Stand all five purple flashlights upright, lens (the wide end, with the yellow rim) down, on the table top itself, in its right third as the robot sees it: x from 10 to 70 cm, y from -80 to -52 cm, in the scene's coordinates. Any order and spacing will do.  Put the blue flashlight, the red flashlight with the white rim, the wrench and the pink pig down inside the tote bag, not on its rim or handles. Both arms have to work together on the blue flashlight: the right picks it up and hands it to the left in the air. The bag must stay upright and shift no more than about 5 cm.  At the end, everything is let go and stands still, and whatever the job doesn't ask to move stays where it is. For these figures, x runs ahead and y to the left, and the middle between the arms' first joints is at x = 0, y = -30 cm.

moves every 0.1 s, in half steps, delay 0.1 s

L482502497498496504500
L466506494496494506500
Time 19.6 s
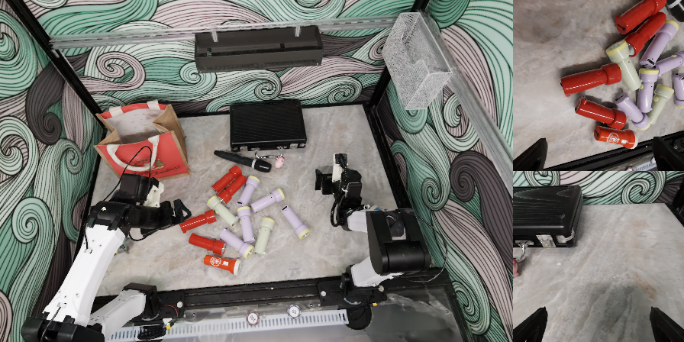C560 R562732383493543590600502507094 L437712329534589529590460517093

L441510488493488512500
L423512483491486515500
L415514476487486519486
L412514472487488519486
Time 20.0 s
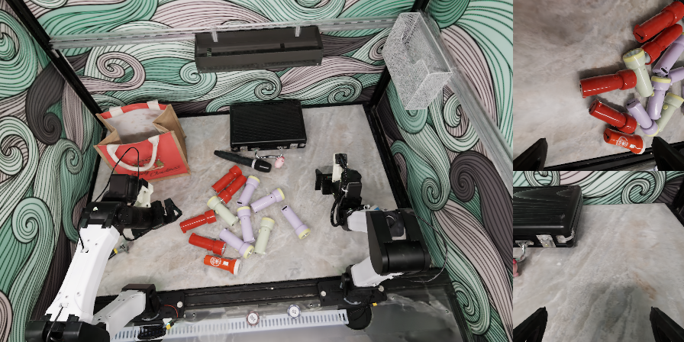C560 R562732383493543590600502507094 L428713329528591529589464526090

L412514470484490521479
L412512472484490521486
L414512472484492521480
L414508474487492519487
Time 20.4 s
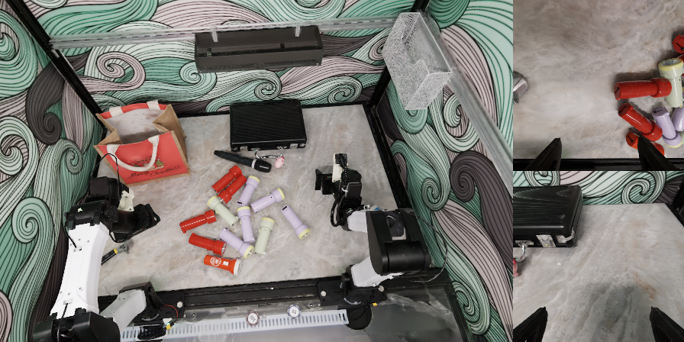C560 R562732383493543590600502507094 L414716326517595525589474538064

L411504476489490519481
L411502476489490519487
L413500478487492519490
L419500478487494519500
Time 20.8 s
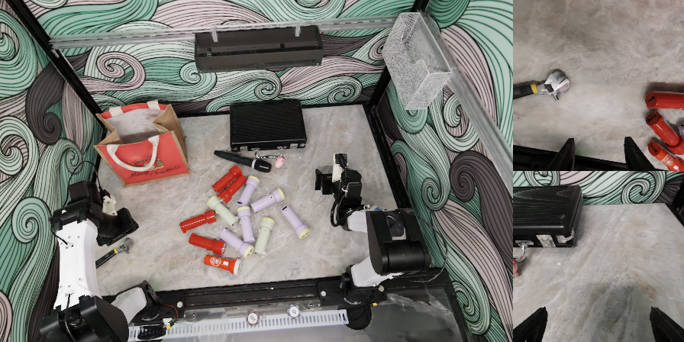C560 R562732383493543590600502507094 L400718323507598521586484548042

L439498484491496515500
L449498484493498514500
L453496489495498512500
L454496493495498510500
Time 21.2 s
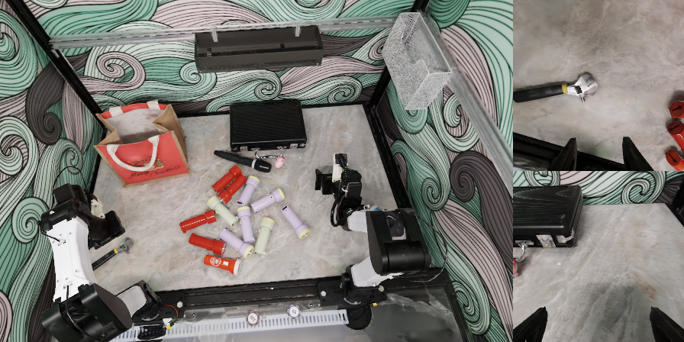C560 R562732383493543590600502507094 L391719320500599516585492552040

L458494497495498510500
L468492500497500508500
L472492500499500508500
L474492498499498508500
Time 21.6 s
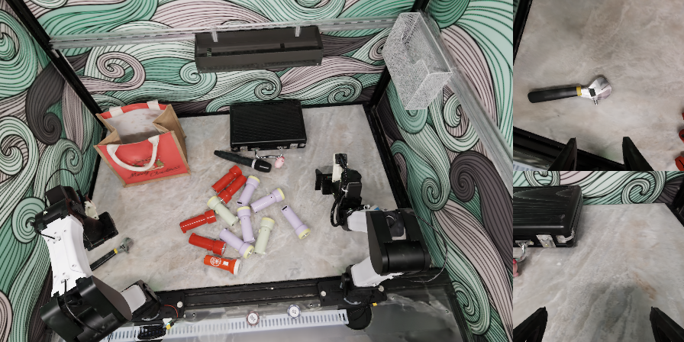C560 R562732383493543590600502507094 L386720319497599513584495554040

L474492498497498508500
L474492498498498506500
L472492498498498506500
L478492500
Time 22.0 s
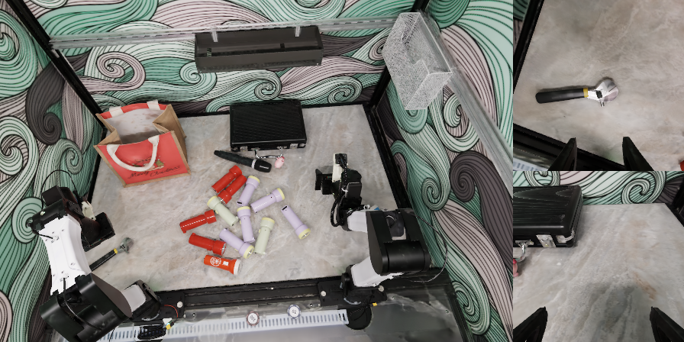C560 R562732383493543590600502507094 L383720318495599512583498556040

L484492501
L490492503
L490490503
L490492501
L492490501
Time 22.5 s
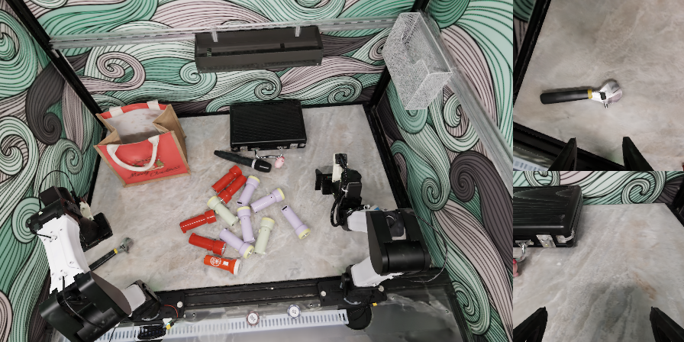C560 R562732383493543590600502507094 L382720318494599512583499556040

L494494502
L496496500
hold
hold
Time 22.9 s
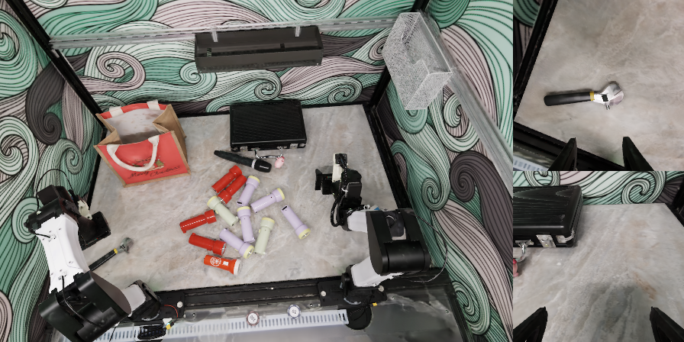C560 R562732383493543590600502507094 L380719319492599512583499556040

hold
hold
L502502498498508500500
L500506496498518500500
L498510494496530500500
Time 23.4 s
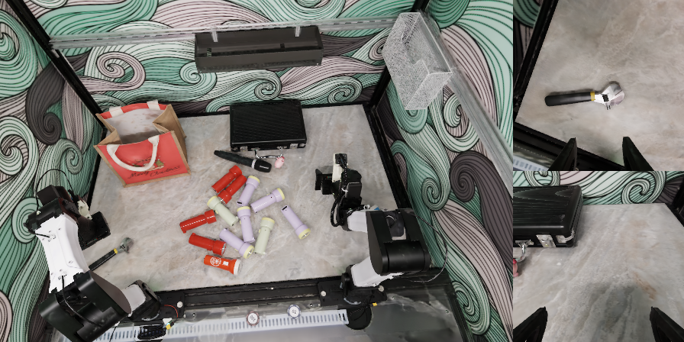C560 R562732383493543590600502507094 L380719319492599512584500554040

L498514494494540500500
L498518494494548500500
L500518494494554500500
L500520494494556500500
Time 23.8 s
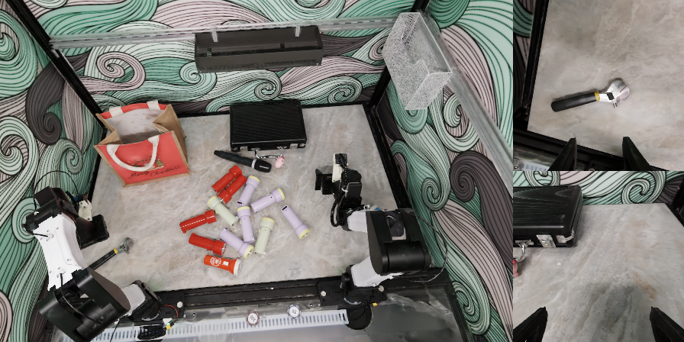C560 R562732383493543590600502507094 L379720317493599510592502539040

L502522496494558500500
L502524496494558500500
L502526494494558498500
L503528492494556498500
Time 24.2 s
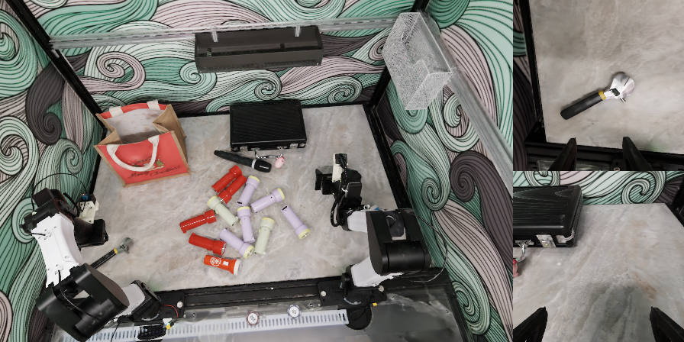C560 R562732383493543590600502507094 L378722317494599509599504513040

L505528492494556498500
L506528494494558498500
L504528494494558498500
L505530492494558498500
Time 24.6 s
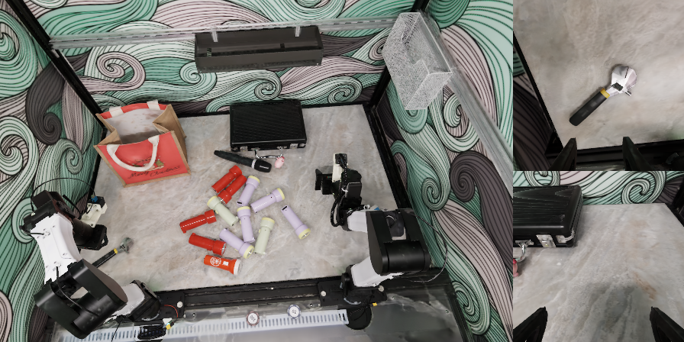C560 R562732383493543590600502507094 L377724316496600507599505486040

L503532490492556495500
L503532490492556495500
L503534490492556497500
L505536490494558498500
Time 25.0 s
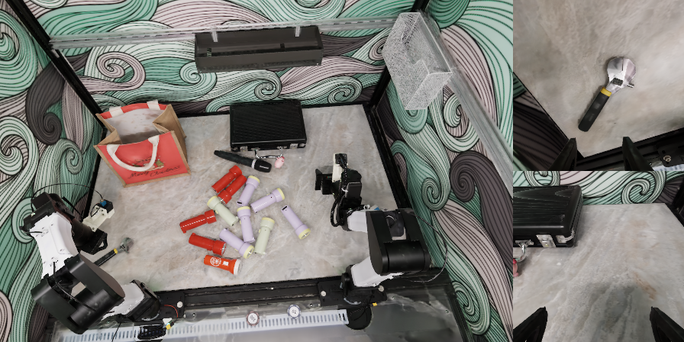C560 R562732383493543590600502507094 L376727315498600504592504460040

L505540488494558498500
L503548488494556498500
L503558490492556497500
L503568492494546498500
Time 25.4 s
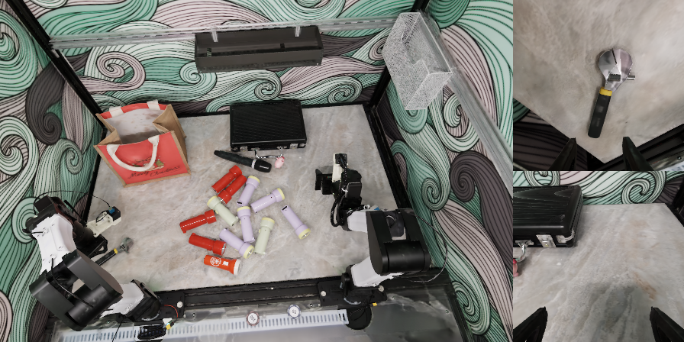C560 R562732383493543590600502507094 L375732314498600503578503437040

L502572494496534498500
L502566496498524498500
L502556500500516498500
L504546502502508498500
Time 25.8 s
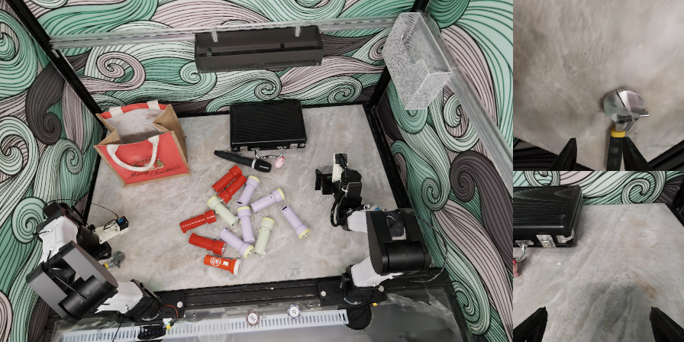C560 R562732383493543590600502507094 L375741313499600500566500425040

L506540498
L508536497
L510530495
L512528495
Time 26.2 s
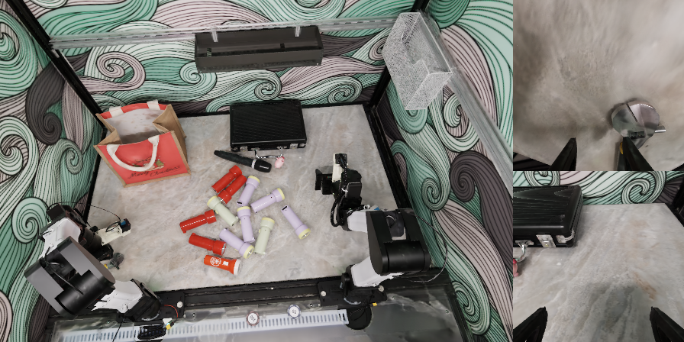C560 R562732383493543590600502507094 L373745314498600501564502423040

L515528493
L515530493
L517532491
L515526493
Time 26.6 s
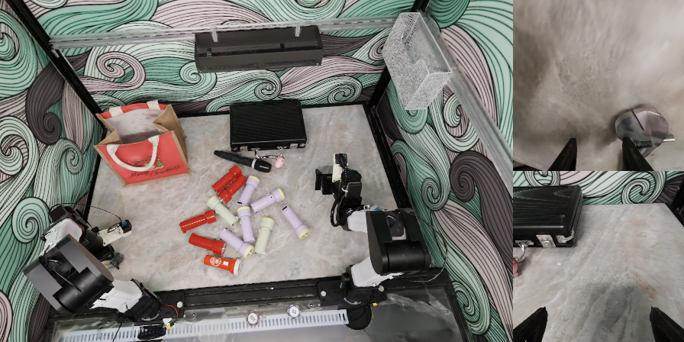C560 R562732383493543590600502507094 L373748314497600501564503423040

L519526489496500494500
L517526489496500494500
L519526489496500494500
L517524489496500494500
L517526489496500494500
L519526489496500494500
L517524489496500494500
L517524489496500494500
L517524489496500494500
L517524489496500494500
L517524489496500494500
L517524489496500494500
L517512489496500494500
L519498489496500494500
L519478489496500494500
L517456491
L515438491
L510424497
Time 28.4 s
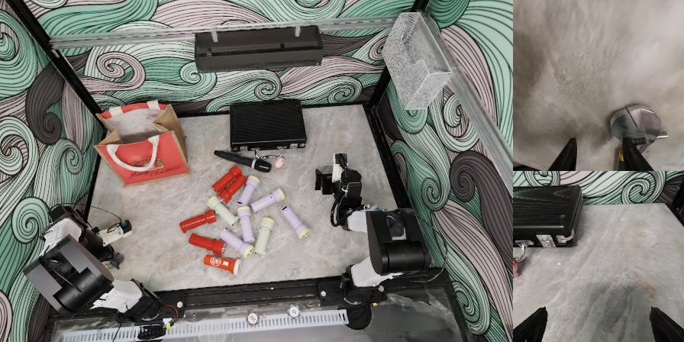C560 R562732383493543590600502507094 L374746313499600500564501423040

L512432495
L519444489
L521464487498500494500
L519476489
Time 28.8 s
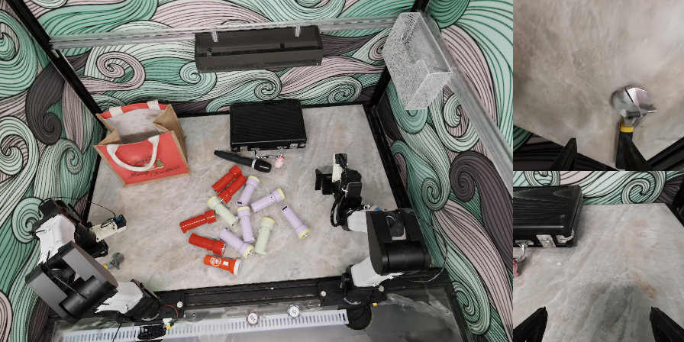C560 R562732383493543590600502507094 L373737314498600501564502423040

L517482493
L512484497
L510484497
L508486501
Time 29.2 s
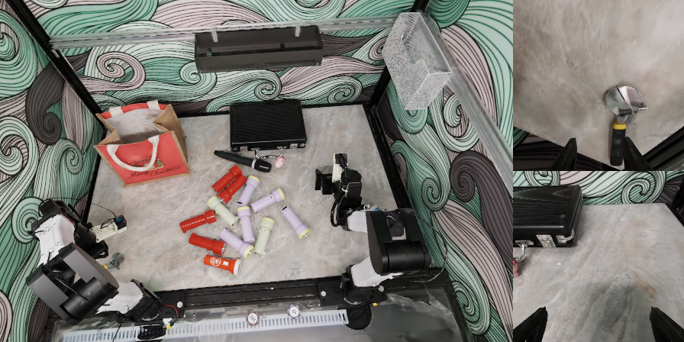C560 R562732383493543590600502507094 L374736313499600499564500423040

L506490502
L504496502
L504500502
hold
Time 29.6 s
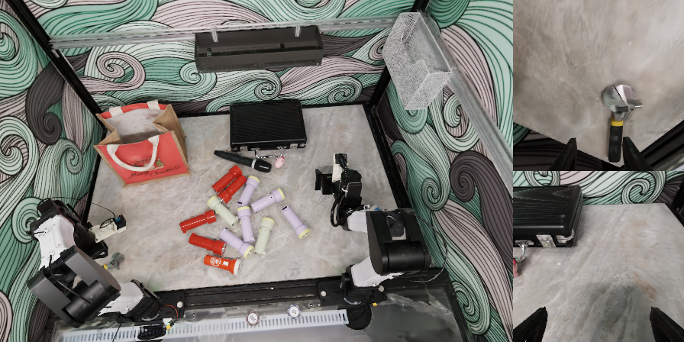C560 R562732382493543590600502507094 L375735313500600500564500423040

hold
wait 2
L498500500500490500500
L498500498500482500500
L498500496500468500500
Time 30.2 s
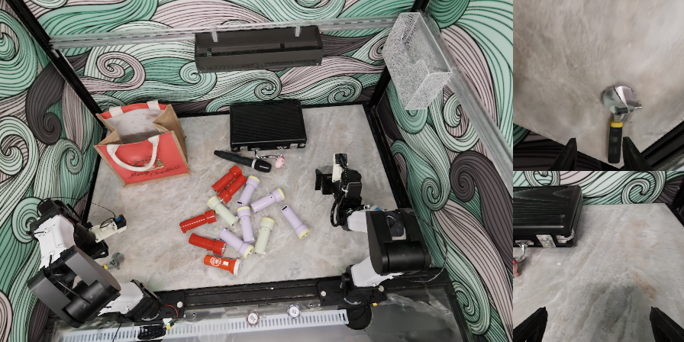C560 R562732382493543590600502507094 L375735313500600500565500424040

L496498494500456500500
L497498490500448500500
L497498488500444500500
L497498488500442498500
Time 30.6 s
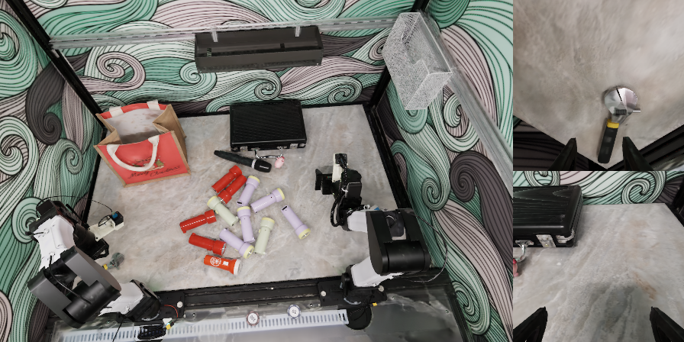C560 R562732382493543590600502507094 L375734312500600501577501437040

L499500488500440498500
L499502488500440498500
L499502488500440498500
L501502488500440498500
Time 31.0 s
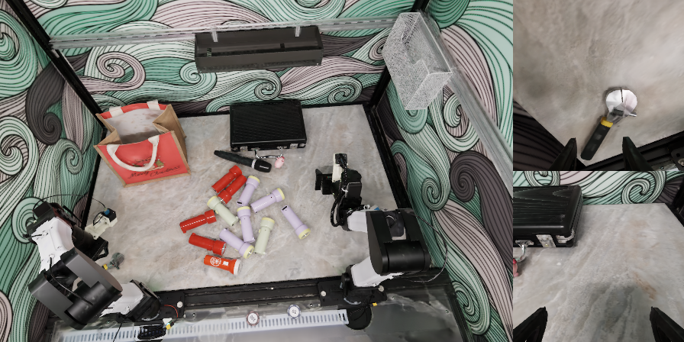C560 R562732382493543590600502507094 L374734311500600502591501460040

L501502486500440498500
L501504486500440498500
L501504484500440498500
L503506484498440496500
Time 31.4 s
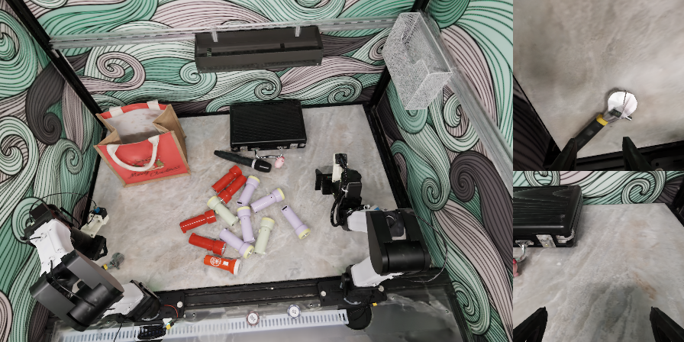C560 R562732382493543590600502507094 L374733311499600503599501486040

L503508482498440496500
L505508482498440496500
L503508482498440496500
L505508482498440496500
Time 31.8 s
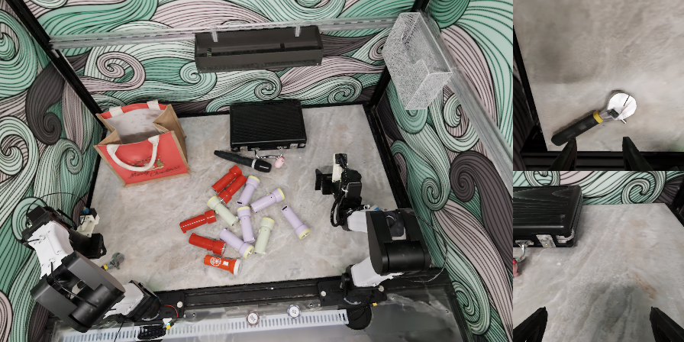C560 R562732382493543590600502507094 L373732309499600503599500513040

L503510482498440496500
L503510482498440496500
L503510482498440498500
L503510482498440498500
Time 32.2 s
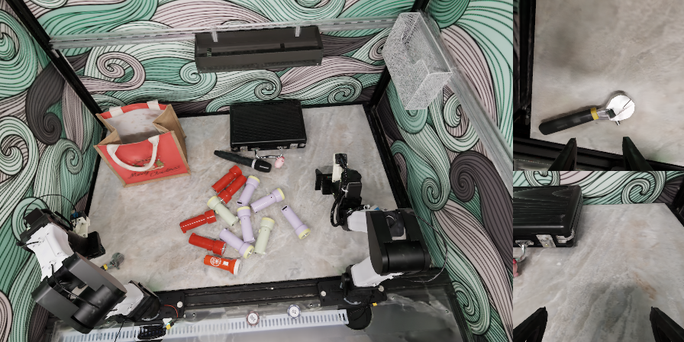C560 R562732382493543590600502507094 L373732308499600504592499539040

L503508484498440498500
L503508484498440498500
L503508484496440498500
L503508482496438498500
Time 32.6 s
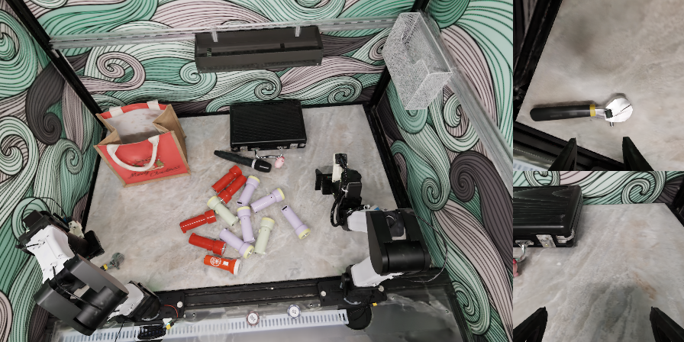C560 R562732382493543590600502507094 L373731307499600504578498562040

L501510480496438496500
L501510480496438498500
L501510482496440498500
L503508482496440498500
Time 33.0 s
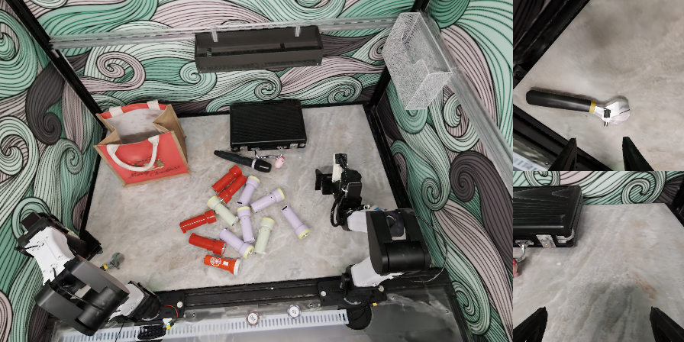C560 R562732382493543590600502507094 L373731306499600504558497581040

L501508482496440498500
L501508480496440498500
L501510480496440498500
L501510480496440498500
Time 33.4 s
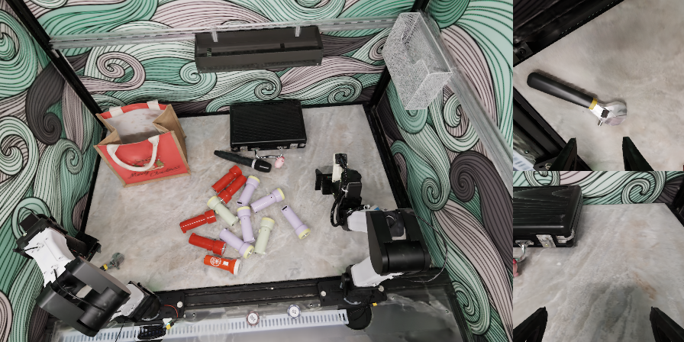C560 R562732382493543590600502507094 L372731305499600505534496594040

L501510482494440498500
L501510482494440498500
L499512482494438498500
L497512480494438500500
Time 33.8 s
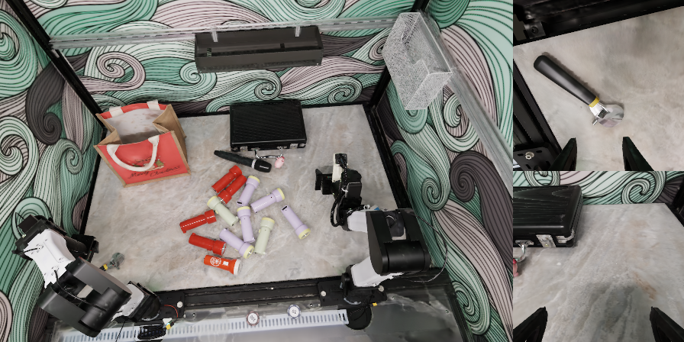C560 R562732382493543590600502507094 L372731305499600505508496600040

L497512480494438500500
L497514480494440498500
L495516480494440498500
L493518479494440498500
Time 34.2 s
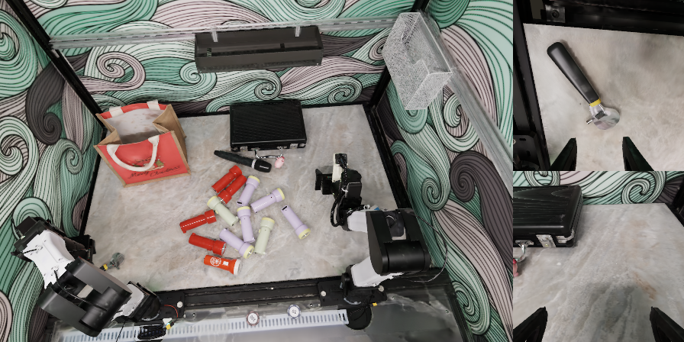C560 R562732382493543590600502507094 L372731304499600504480495598040

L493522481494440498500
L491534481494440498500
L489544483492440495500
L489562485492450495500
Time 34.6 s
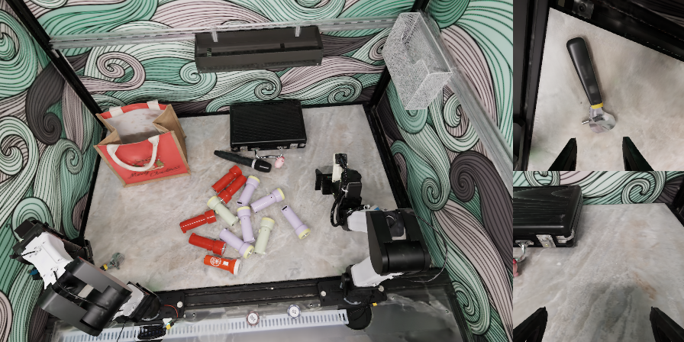C560 R562732382493543590600502507094 L371732302499600504455496589040

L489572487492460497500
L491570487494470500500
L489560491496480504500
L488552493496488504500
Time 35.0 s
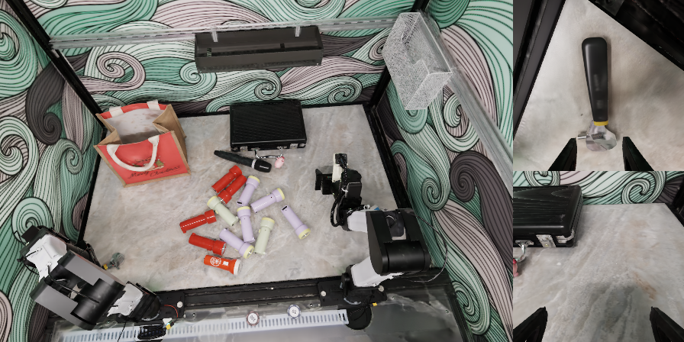C560 R562732382493543590600502507094 L371740301502600502440499580040

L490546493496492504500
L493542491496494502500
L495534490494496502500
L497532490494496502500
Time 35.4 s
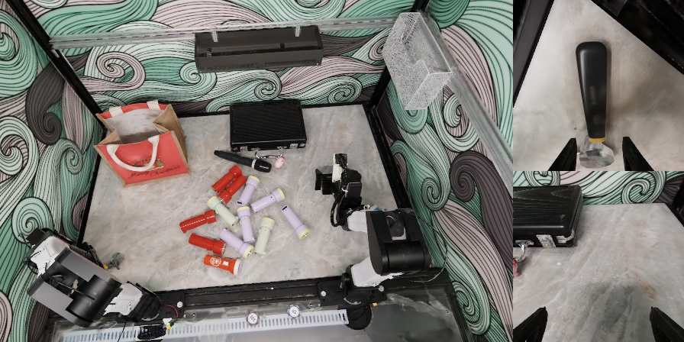C560 R562732382493543590600502507094 L370745302500600503438497578040

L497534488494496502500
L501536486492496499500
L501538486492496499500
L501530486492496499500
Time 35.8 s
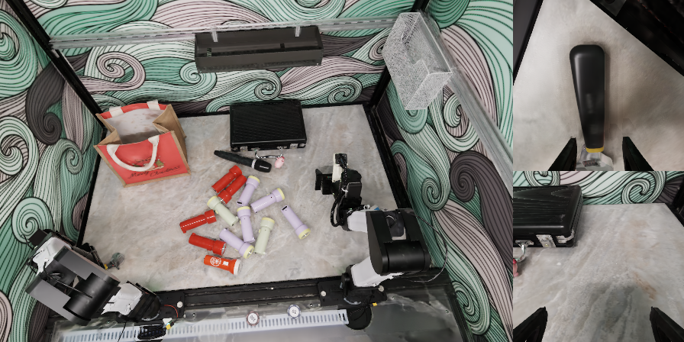C560 R562732382493543590600502507094 L369747302499600504438497578040

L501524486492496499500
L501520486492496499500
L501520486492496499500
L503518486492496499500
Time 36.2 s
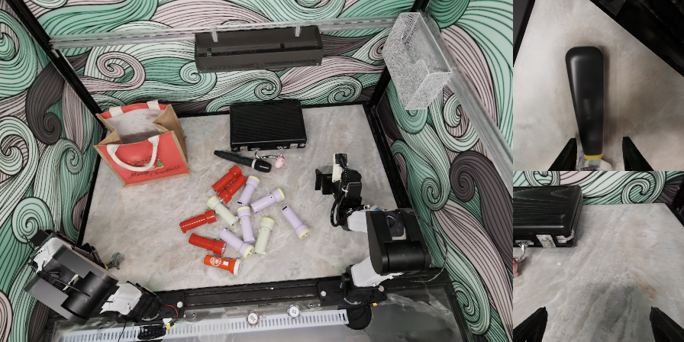C560 R562732382493543590600502507094 L369749302499600504437496578040

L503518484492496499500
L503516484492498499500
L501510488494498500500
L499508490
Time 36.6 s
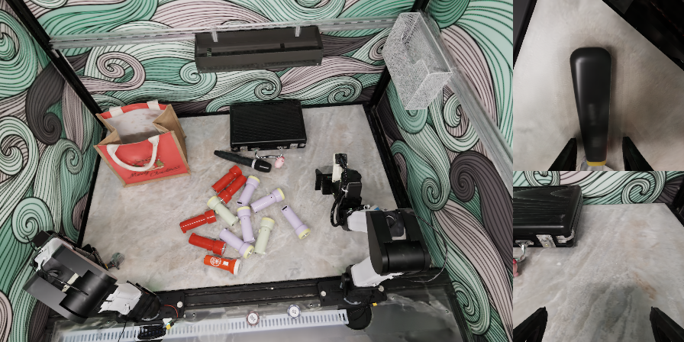C560 R562732382493543590600502507094 L370750302500600503436498577040

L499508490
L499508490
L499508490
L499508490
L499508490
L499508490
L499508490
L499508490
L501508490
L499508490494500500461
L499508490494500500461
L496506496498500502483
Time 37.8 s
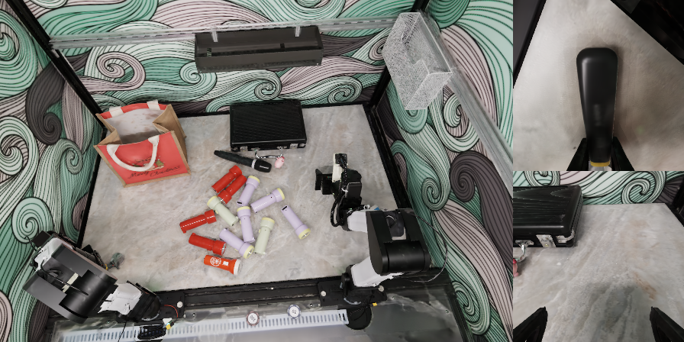C560 R562732382493543590600502507094 L370750301501600502436499577018

L496506496498500502483
L496506496498500502483
L496506496
L496506496
L496506496
L496506496
L496506496
L496506496
L496506496
L496506496
L496506496
L496506496
L496506496
L496506496
L496506496
L496490496
L498474496
L498448496
L496422498
L495400510502504506490
L499392516503506508490
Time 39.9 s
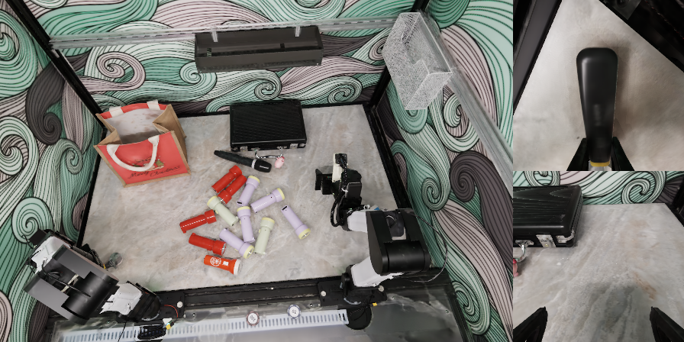C560 R562732382493543590600502507094 L369745301500600501436500577018

L510398523504510506490
L520404527504512506490
L522406534505514508490
L519408539507514511490
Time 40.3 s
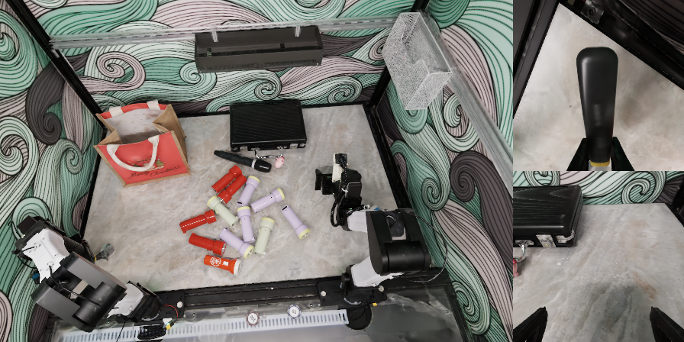C560 R562732382493543590600502507094 L369732305496600503440495580018

L517408543509516515490
L517410547509516515490
L517412549511518517490
L514414553511518519490
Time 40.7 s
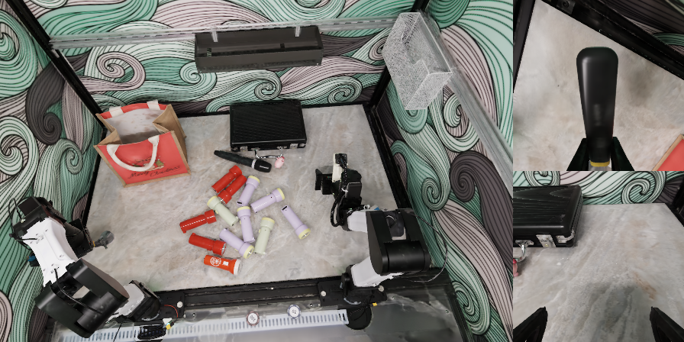C560 R562732382493543590600502507094 L371721313490599507449489585018

L512416553513518521490
L512416555513518521490
L510416557515518521490
L510418561515518521490
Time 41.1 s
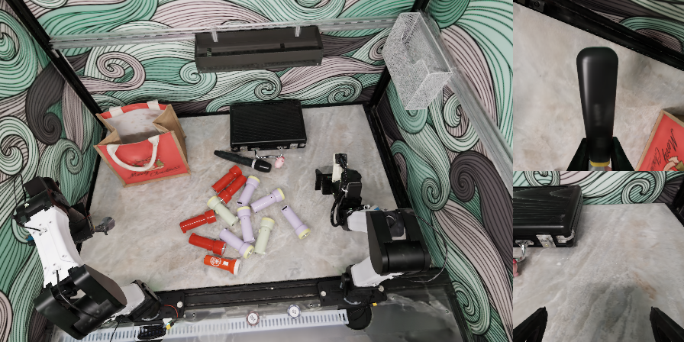C560 R562732382493543590600502507094 L373711323483598513460481590018

L510422563515520521490
L509426565515520521490
L510430563513518521490
L508430561514518523490
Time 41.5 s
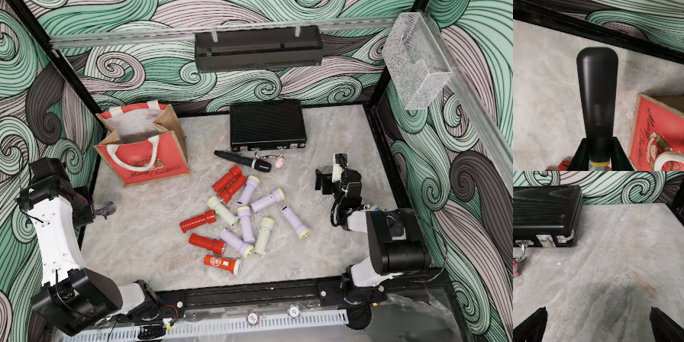C560 R562732382493543590600502507094 L375702333477595521473473592018

L504438550513514521490
L503444544513512517490
L498454530511508513490
L497462520511504511490
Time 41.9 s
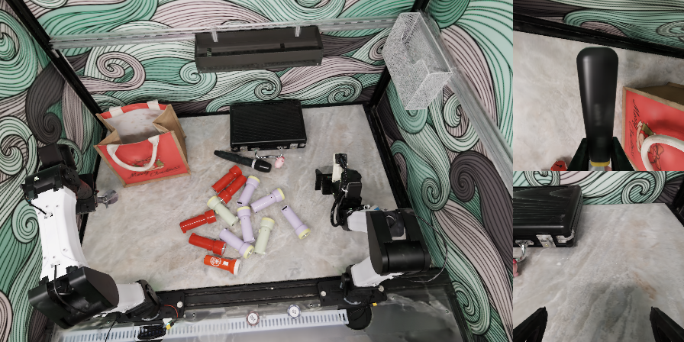C560 R562732382493543590600502507094 L377697340472593525482469593018

L497466512509504509490
L497468512509504509490
L497468512509504509490
L499468512510504507490
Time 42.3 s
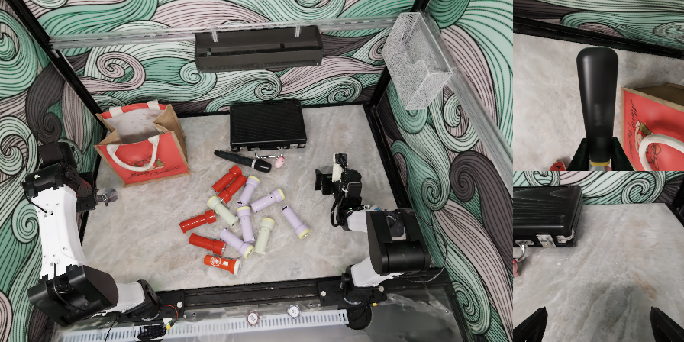C560 R562732382493543590600502507094 L376696341471592525483469593018

L499472510510504507490
L498478506508502505490
L500486502506502504490
L500488500
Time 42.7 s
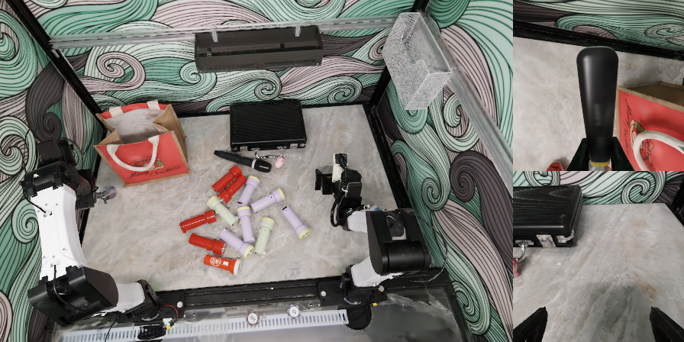C560 R562732382493543590600502507094 L376694342470591528484466593018

L500490500
L500494500
hold
hold
